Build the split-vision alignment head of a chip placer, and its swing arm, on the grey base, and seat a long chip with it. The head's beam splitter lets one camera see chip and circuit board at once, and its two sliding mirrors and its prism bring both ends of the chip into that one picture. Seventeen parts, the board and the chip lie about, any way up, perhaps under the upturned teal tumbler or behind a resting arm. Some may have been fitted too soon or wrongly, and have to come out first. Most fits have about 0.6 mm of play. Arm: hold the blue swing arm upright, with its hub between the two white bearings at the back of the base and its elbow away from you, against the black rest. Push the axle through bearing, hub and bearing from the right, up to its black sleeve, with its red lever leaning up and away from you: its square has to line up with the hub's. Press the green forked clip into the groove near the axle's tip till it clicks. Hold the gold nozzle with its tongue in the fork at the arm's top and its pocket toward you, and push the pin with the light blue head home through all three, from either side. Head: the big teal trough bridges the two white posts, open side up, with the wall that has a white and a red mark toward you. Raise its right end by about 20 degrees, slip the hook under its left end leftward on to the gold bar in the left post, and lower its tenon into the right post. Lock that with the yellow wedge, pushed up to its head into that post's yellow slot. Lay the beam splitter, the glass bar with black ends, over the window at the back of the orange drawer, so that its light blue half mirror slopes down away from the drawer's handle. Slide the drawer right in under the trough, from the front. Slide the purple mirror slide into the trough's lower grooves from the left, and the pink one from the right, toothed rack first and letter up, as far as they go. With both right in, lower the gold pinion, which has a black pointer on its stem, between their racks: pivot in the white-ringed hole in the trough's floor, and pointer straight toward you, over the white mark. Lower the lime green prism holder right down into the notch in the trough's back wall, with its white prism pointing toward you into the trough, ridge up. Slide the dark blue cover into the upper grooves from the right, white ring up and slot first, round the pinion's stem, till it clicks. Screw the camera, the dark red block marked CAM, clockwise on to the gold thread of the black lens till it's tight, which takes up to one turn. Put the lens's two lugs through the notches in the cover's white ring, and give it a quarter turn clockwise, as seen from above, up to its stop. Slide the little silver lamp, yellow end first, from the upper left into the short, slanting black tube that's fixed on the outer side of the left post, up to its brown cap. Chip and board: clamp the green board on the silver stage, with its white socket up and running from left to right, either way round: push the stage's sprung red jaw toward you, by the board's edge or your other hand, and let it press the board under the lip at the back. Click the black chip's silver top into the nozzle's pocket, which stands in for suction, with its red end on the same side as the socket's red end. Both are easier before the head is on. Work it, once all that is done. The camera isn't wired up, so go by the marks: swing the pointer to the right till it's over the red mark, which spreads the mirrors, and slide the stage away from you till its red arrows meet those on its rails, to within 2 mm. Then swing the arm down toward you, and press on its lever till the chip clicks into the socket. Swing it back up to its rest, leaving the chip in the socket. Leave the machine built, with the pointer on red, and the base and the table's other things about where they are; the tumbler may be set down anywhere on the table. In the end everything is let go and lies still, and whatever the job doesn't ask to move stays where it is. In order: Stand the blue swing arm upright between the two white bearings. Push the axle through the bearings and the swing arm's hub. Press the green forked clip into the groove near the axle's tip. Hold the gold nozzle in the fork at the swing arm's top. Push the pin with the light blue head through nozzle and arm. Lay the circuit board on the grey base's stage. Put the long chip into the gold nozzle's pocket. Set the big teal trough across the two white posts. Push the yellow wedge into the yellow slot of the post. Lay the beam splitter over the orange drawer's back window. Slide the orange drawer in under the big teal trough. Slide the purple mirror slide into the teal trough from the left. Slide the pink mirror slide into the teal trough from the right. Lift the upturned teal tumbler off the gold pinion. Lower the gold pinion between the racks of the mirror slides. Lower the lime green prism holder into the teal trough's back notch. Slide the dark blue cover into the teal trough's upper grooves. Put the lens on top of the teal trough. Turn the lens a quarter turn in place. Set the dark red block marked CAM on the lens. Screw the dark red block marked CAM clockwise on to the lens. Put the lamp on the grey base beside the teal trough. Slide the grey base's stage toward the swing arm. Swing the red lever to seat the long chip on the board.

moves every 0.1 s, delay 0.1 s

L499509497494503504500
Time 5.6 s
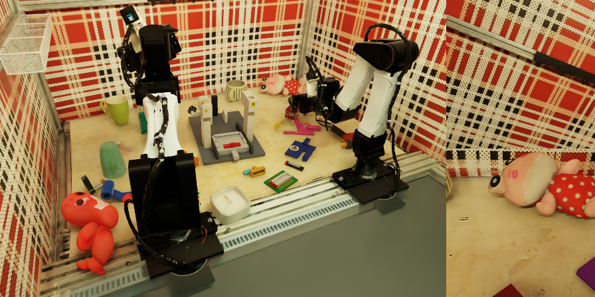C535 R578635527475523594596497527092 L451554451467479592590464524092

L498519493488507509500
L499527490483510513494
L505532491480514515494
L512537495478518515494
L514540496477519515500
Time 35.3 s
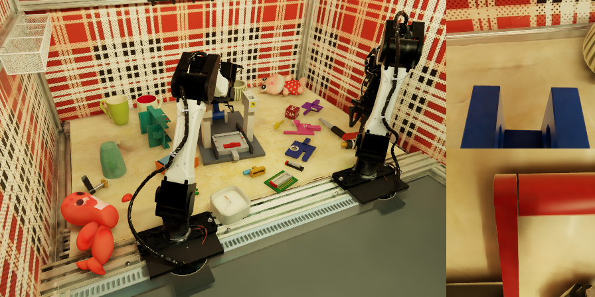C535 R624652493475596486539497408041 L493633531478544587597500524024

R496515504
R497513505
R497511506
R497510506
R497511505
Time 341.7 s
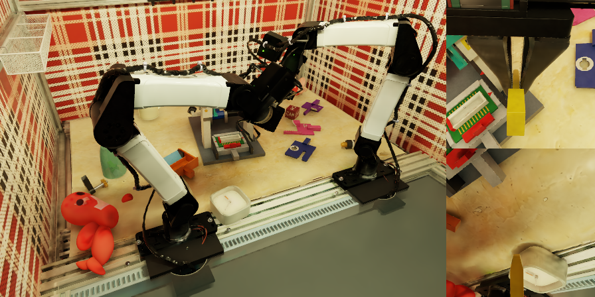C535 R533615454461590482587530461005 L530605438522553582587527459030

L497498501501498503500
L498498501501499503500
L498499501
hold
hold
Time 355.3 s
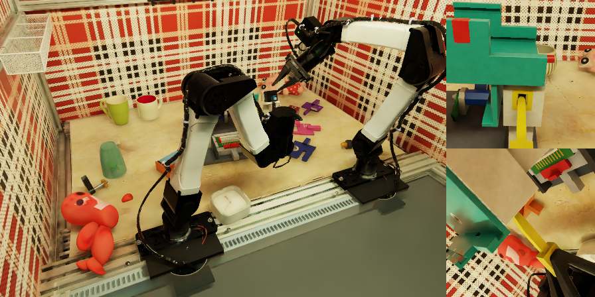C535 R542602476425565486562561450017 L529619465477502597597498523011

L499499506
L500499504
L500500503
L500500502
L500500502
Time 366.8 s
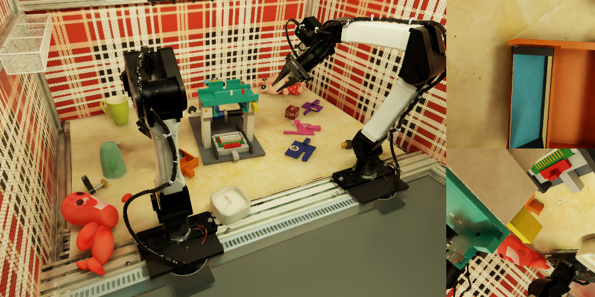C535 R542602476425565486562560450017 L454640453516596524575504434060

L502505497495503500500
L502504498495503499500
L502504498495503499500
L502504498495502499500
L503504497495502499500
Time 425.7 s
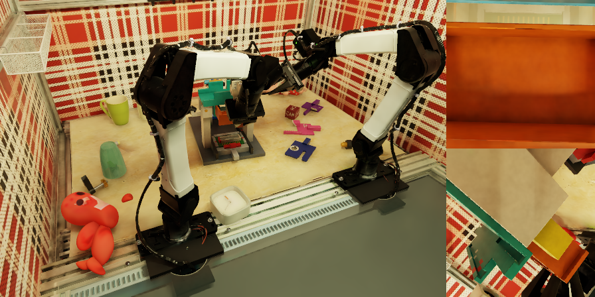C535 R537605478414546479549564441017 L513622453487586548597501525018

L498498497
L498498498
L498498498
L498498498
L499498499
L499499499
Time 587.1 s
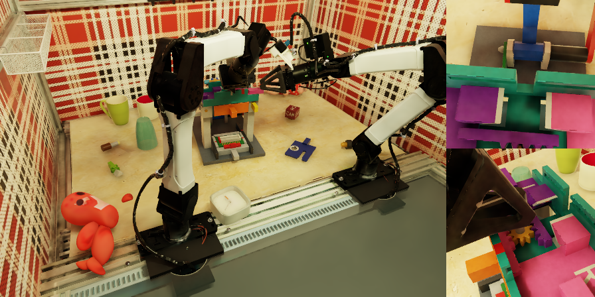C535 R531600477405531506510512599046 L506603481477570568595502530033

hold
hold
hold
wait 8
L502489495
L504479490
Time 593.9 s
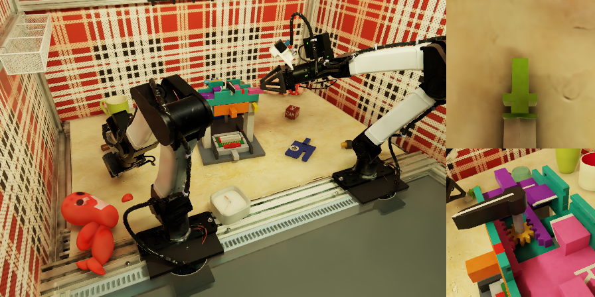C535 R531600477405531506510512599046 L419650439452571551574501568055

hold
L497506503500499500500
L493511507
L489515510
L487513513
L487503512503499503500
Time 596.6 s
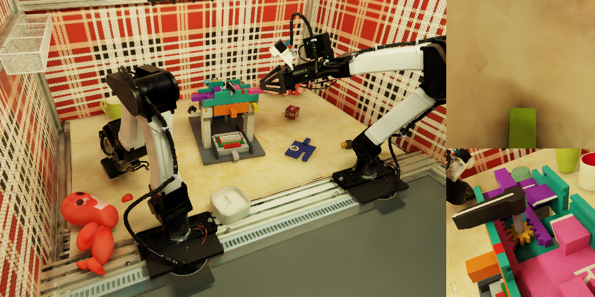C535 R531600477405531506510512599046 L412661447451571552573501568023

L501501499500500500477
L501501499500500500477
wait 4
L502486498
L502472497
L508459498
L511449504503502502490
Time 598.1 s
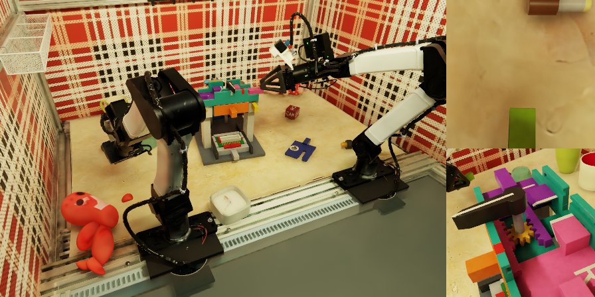C535 R531600477405531506510512599046 L418645445453571553576502565023

L521446509507505505490
L521447508507505505490
L522451506506505504490
L523452505505505503490
L524452505505504503490
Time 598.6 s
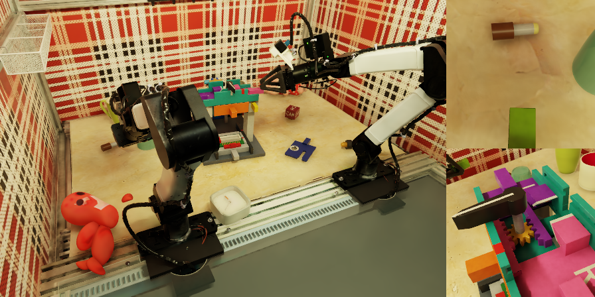C535 R531600477405531506510512599046 L428628448455565561582504557023

L524450506506504504490
R496495502495498501500 L525452506506504504490
R493490504490496501500 L525452506506504504490
R489484505486495502500 L525452508507504504490
R487478504484493503500 L526453509507503504490
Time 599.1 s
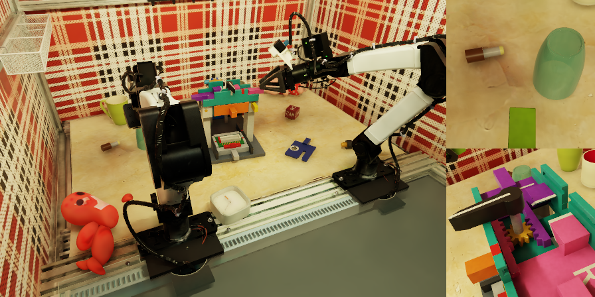C535 R530599479405531504510516598046 L439615451458561567587506549023

R487477501482492503500 L526454510508503504490
R488479500481492502500 L526454511508502503490
R488481500480492502500 L525455512508502503490
R489481499480492502500 L525456514508502503490
R489481499480492501500 L525458514508502503490
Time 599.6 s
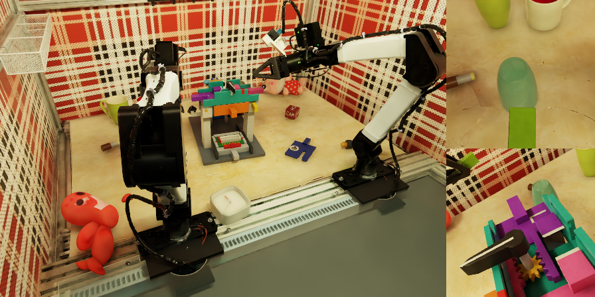C535 R525592482404527493503535594046 L452601457462556574591508540023

R489480500480492501500 L526459514508502503490
R489479500480492502500 L526458514508502503490
R489480501479492502500 L526457515508502503490
R489481501479491501495 L527459515508502503490
R489478502480491502495 L528460515508502503490
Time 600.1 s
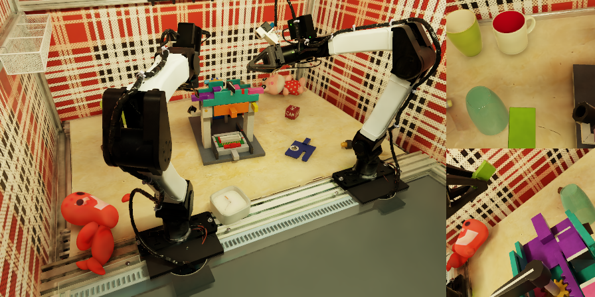C535 R520586484404521479495558582044 L466589464467550580594512531023

R489477502481492503500 L529462515508502502490
R489477501481492503500 L529465516509502502490
R489476502482492503500 L530467516509502502490
R488475504482492503500 L532468517509502502490
R488475503483492503500 L532468518510502501490
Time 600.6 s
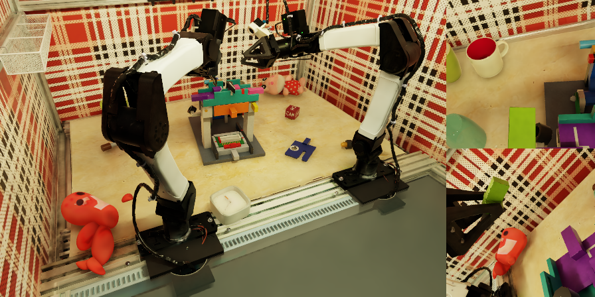C535 R516580485406513469489573567042 L479582470471546584596517524023

R489477503484492503500 L529470516510502500490
R490479502486493503500 L523472514510501499490
R492480501489493503500 L519473512509501499490
R493483500492494503500 L515473510509500498490
R493482500492495503500 L513475508508499497490
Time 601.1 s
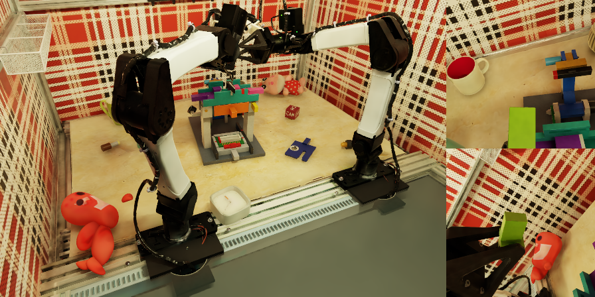C535 R513575487408504462483584551042 L491579476473543586596520520023

R493484501493495502500 L511476506508499497490
R493485502493496502500 L509477505507499497490
R493486502494496502500 L508479504507499497490
R493487502494496502500 L508479505507498496490
R493487501494496502500 L508480505506498496490
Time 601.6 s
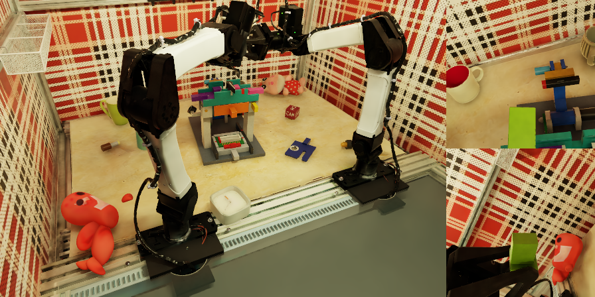C535 R511572488409499459480589541042 L495577478474541587596521519023

R493487501495496502500 L508480505506498496490
R494489500497497502500 L504482502505499496490
R495490499499498502500 L502484499505499497490
R496493499 L500485498505499497490
R496495499 L500485499505499497490
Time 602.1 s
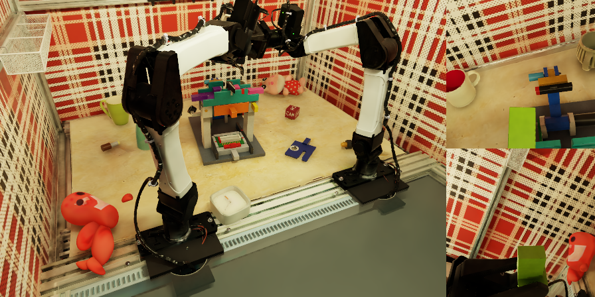C535 R511569489410495456478591535042 L498576480474540588596520520023

R496496499 L500485499505499496490
R496496499 L500485499505499496490
R496497499 L500485499504499497490
R497499500 L500487499504499497490
L499491499503499498490
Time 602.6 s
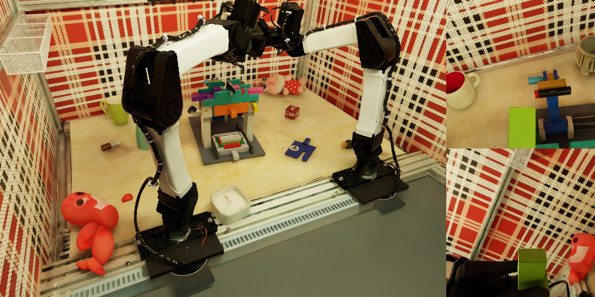C535 R510568488411495455477590536042 L498573480474538589596518521023

L499497499
L499498499
L500498499
hold
hold
hold
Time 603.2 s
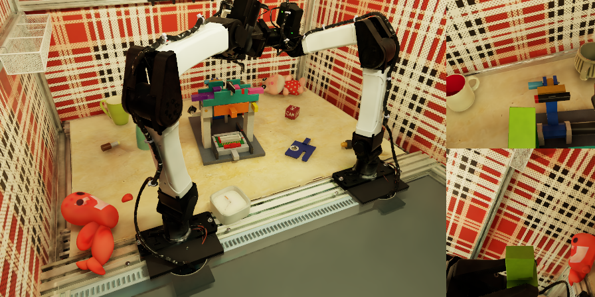C535 R510568488411495455477591536042 L498572480474537589596517522023

hold
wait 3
R494500497
R488500493
R482500490
R479502492
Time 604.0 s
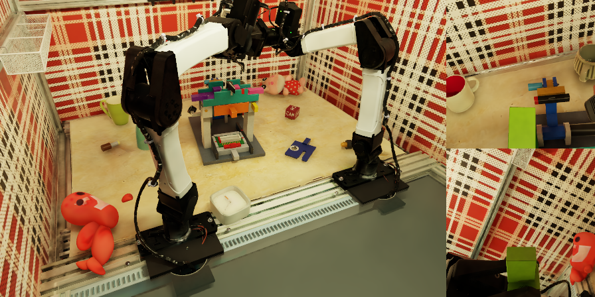C535 R507567485412495453475590536042 L498572480474537589596516522023

R484503498499503499500
R486504501499504499500
R487503501499504499500
R486502500500504499500
R488502500500503500500
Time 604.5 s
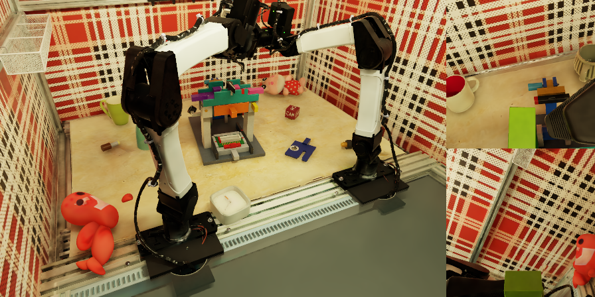C535 R502567483412495453476590535042 L498572480474537589596516522023

R489503501500503499500
R490504501499503499500
R489503500499503499500
R490502499
R491502501
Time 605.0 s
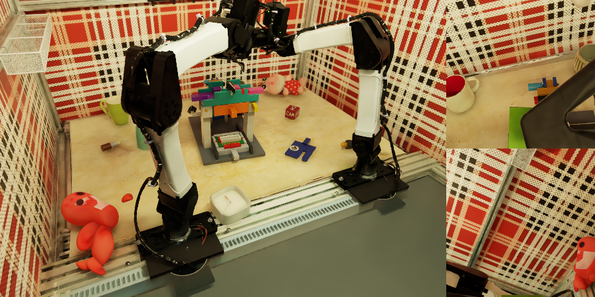C535 R498567481412495453476591535042 L498572480474537589596516522024

R494502503
R496503504
R497503504
R498503504
R498503503
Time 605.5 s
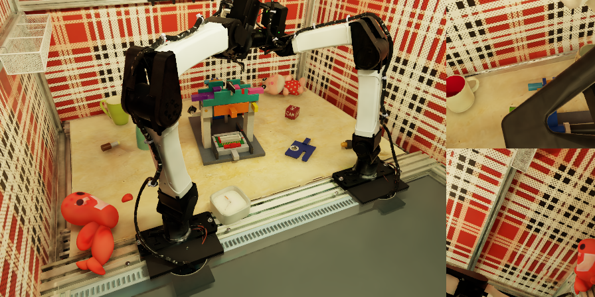C535 R497567481411495454476591535042 L498572480474537589596516522024

R498503503
R499502502
R499502501
hold
hold
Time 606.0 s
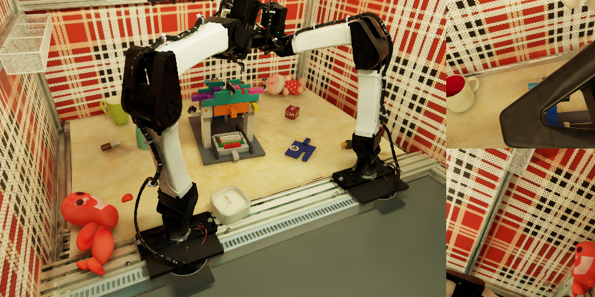C535 R497568482410495456478591536042 L498572480474537589596516522024

R500500500500500500460
R500500499500500500460
R500501499500500500481
R500501500500500500482
R500501500500500500482
R500501500500500500482
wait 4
L500500500500500500519
L500500500500500500519
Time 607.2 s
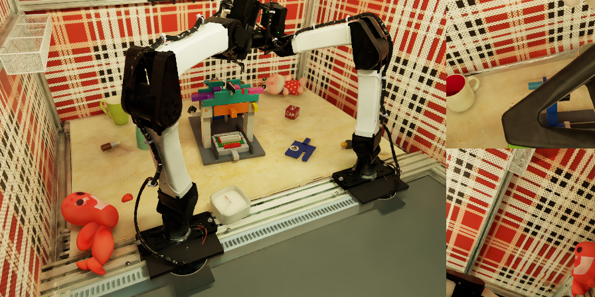C535 R497568482411495456477591536019 L498572480474537589596516522024

L500500500500500500517
hold
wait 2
L502497494
L504495487
L506490476
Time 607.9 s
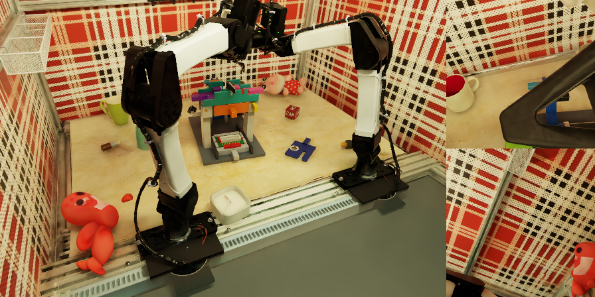C535 R497568482410495456477591536019 L499572479474537589596517521041

L505486467
R501508512495499497490 L500491475497499498500
R502517524490499493490 L497498487494500496500
R502518526489498492490 L493504497493499496500
R505519531486498491490 L495513501490500496500
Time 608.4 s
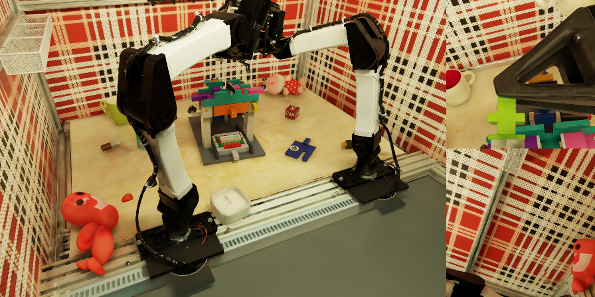C535 R496574487410497456483594529019 L501570471476539589597515519041

R506514530486496491490 L499518504488502495500
R506504521489496494490 L501517504489503496500
R506506523488495493490 L502518504489504495500
R506510523486495492490 L503518504488504494500
R505507520489495494490 L503514504490503495500
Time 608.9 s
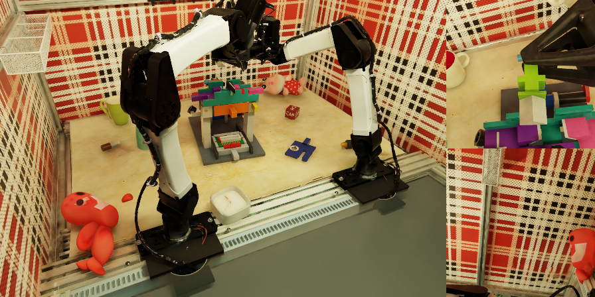C535 R497582496410499455492599514019 L501574473479548585598514516041

R506514518490496494490 L504516505489503495500
R507513512492496495490 L504518504488504494500
R506506508495496497490 L502515503489503495500
R505505501497497499490 L502516503489504494500
R504505496499497500490 L504517503488504494500
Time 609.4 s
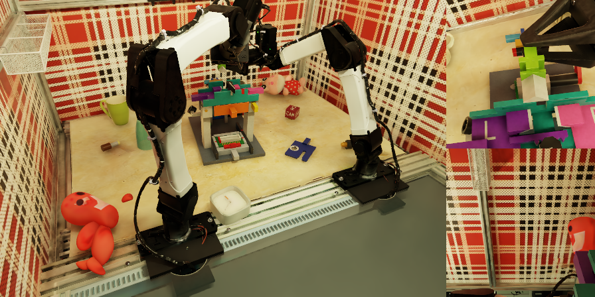C535 R497591502412500453500600501019 L502579475485558580599510512041

R504503495 L503514503490503495500
R504501496 L504515503489503495500
R504498498 L503515502489503495500
R504497499 L502514502489503495500
R504497499 L502511501492502496500
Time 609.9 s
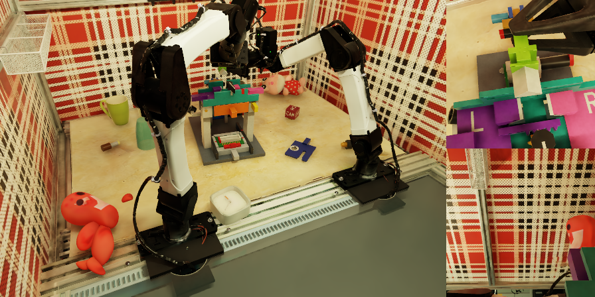C535 R498593502412500453500600501019 L502584476490567573600506507041

R504497499 L502511500492502496500
R503498499 L502511501492502496500
R502498499 L501512502491502496500
R501498499 L501512503491502496500
R501498500 L501510501493502497500
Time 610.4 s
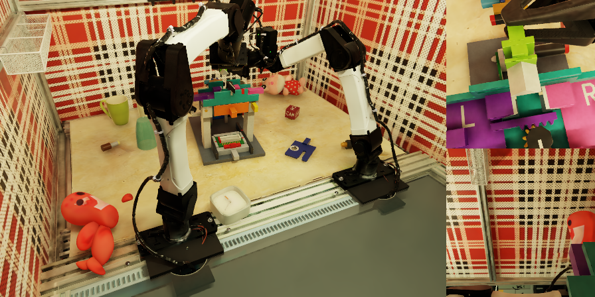C535 R498592501413500451500600500019 L503587477494573569600503505041

L501506500495502497500
L501504499496501498500
L500503499496501499500
L499503499497500499500
L499502500497500499500
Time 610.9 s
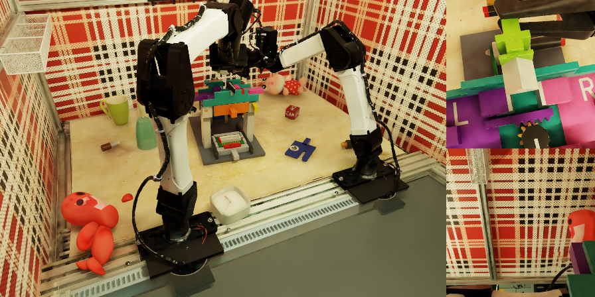C535 R498592501413500451500600500019 L503588477496574567600501504041

L499503500
L500502500
hold
hold
hold
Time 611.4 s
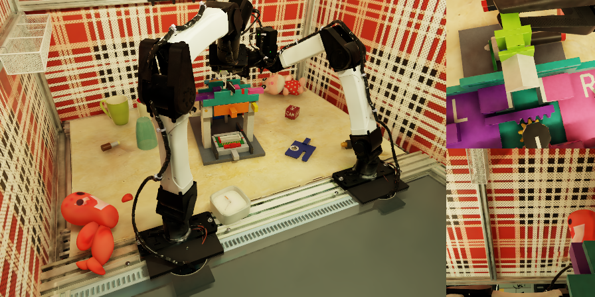C535 R498592501413500451500600500019 L503589477497576565600501504041

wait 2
R501502498
R502505497
R502507495501499501490
R502507495
R502504495
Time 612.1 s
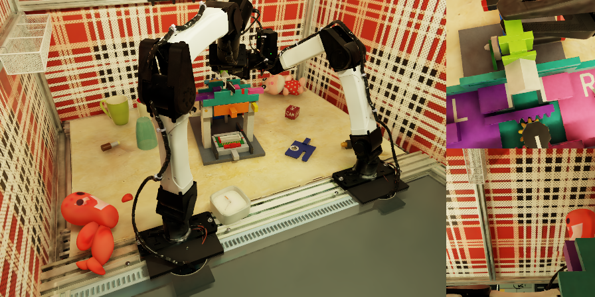C535 R499595500413500451500600500019 L503589477497576565600501504041

R502505495
R502507495
R501505496
R500504496
R500503497
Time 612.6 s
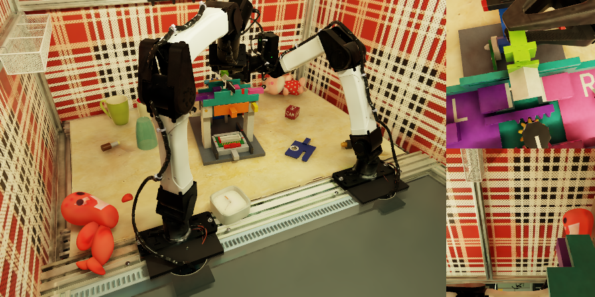C535 R500596500413500451500600501019 L503589477497576565600501504041

R500504497
R500504497
R499504497
R499503498
R499503497
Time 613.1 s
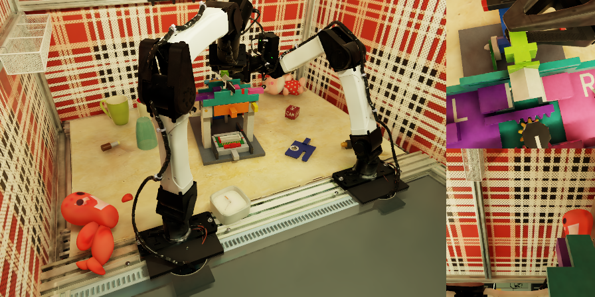C535 R500597500413500451499600501019 L503589477497576565600501504041

R499503497
R499503497
R500503498
R500502499
R500502500
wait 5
R499502500
R499502500
R499503500
R499504500
R499504500
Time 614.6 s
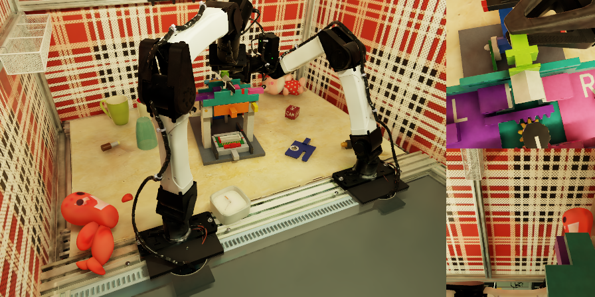C535 R500597499413500451499600501020 L503589477497576565600501504041

R499505500
R499506500
R499506500
R499506500
R499505500
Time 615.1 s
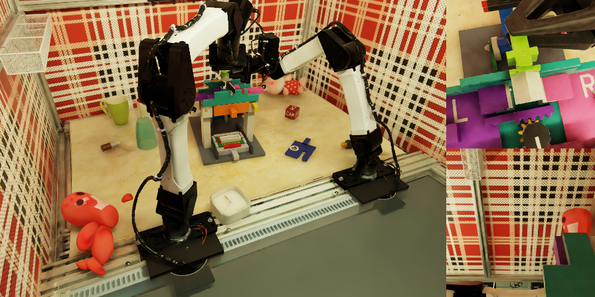C535 R500598499413500451499600501020 L503589477497576565600501504041

R499505500
R499505500
R500504500
R500502500
R500502500
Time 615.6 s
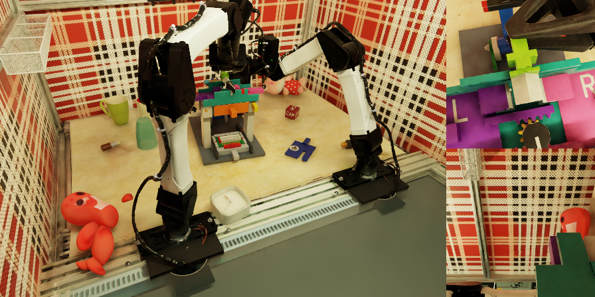C535 R500599499413500451499600501020 L503589477497576565600501504041

R499502500
R499503500
R500503500
R500503500
R500503500
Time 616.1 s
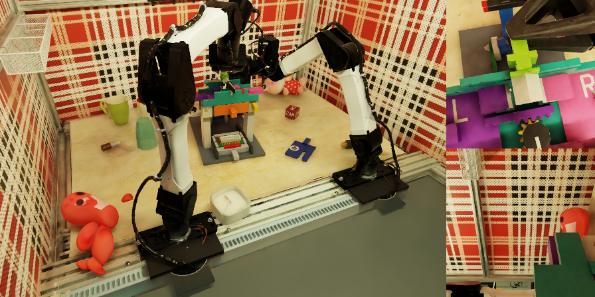C535 R500599499413500451499600501020 L503589477497576565600501504041

R499503500
R499504500
R499505500
R500505500
R500503500
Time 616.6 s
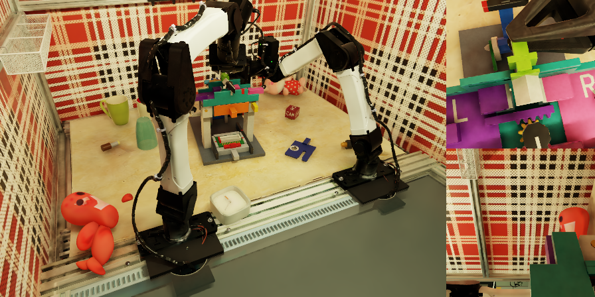C535 R500600499413500450499600501020 L503589477497576565600501504041

R500503500
R500503500
R500504500
R500503500
R499503500
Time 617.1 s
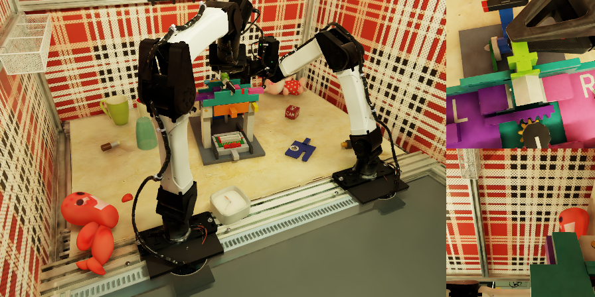C535 R500600499413499450498600502020 L503589477497576565600501504041

R500503500
R500503500
R500502500
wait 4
R500502501
R500503501498500500490
R500505500
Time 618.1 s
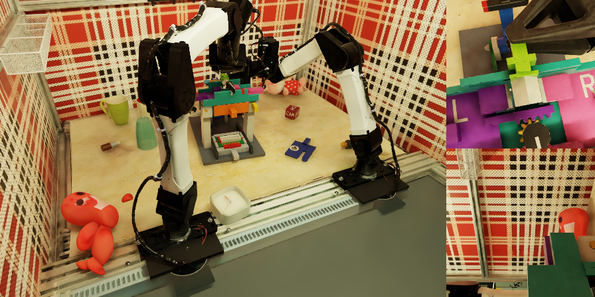C535 R500601499413500451499600500020 L503589477497576565600501504041

R500503500
R500496499
R500495500503500502490
R500496500503500502490
R500498500503500502490
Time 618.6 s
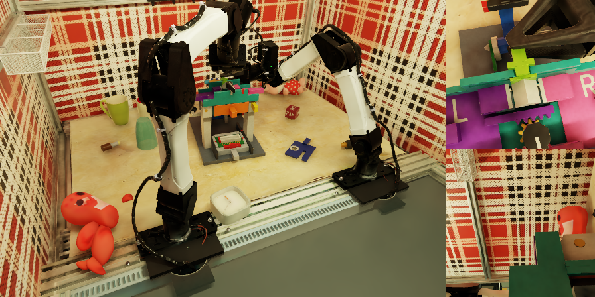C535 R500604499413500451501600497020 L503589477497576565600501504041

R500498500503500502490
R500500500503500502490
R500501500503500502490
R500500500503500502490
R500499500503500503490
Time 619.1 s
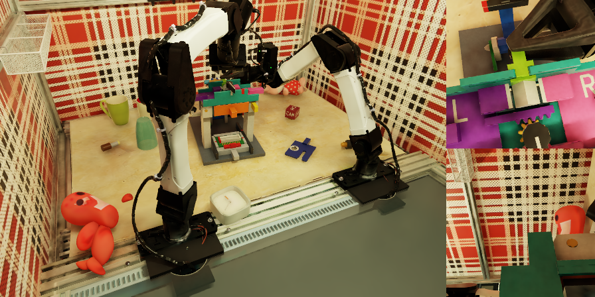C535 R500606499413500450502600497020 L503589477497576565600501504041

R501499500503500503490
R501500500503500503490
R500499500503500502490
R500497500503500503490
R500497500503500503490
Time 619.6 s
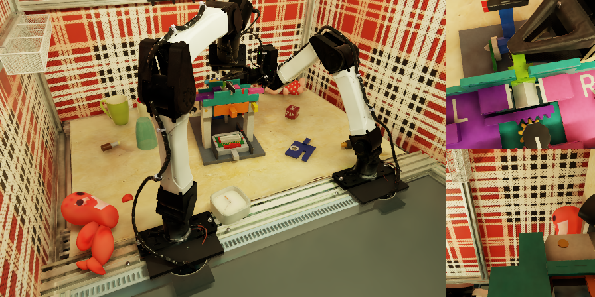C535 R500608499413500451501600498020 L503589477497576565600501504041

R500498500503500502490
hold
R500499499
R500500500
hold
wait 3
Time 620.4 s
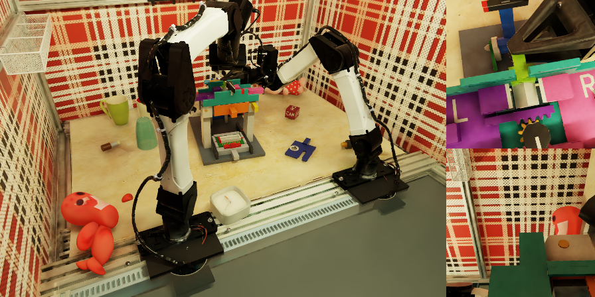C535 R500608499413500450500600499020 L503589477497576565600501504041

R500500500501500501517
R500500500500500501517
R500500500500500501516
R500497500
R500492500
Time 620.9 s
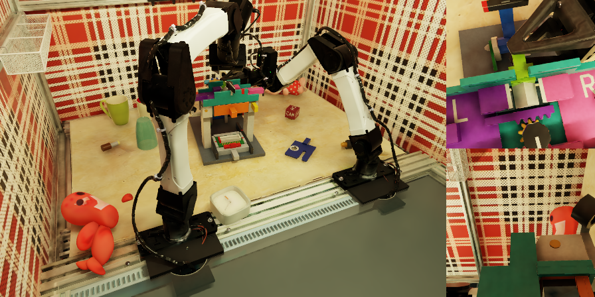C535 R500609499413500450501600499036 L503589477497576565600501504041

R500492499
R501493500
R501495500
R501496500
R500497499
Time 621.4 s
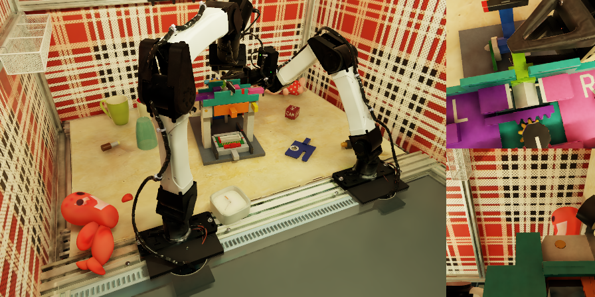C535 R500608499413499450499600499036 L503589477497576565600501504041

R500497499
R500498499
R500498500
R500498500
R500498500
R500498500
R500498500
R500498500
R500498500
hold
R505498503
R509498505
R513498506
R516497507
R516497506 L508496488500503500506
